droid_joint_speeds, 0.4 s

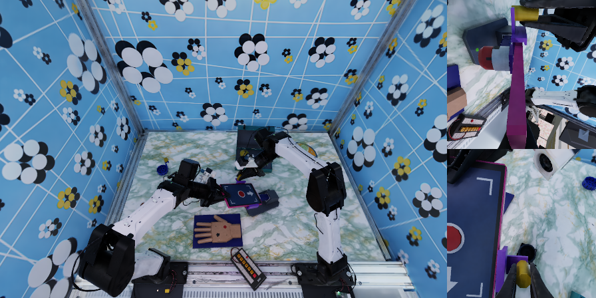R joints 26 124 108 -70 -51 -90, 337 -3 148, -29 72 -63, 91 42 6, 14. L joints -23 74 46 -20 55 -58, 228 59 183, 3 -90 -43, 20 -41 89, 9. Camera -119 67 883, 64 0 -77, 1 -100 0

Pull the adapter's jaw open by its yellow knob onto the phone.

[0.00, -0.03, -0.04, 0.00, -0.01, 0.01, 1.00, 0.00, 0.00, 0.00, 0.00, 0.00, 0.00, 1.00]
